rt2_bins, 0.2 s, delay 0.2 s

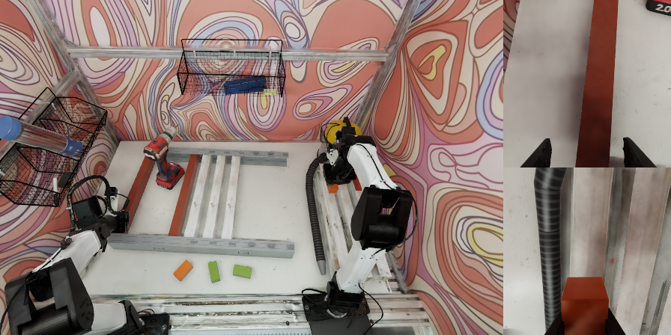R 370 -383 143, 16 -4 -99, -9 -100 2, 29. L 348 398 83, 67 10 -74, -3 -99 -16, 57. Camera -118 -16 872, 63 -8 -77, -12 -99 1

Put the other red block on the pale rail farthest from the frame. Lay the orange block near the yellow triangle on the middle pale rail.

0 129 123 115 128 129 126 255 128 128 128 128 128 128 96
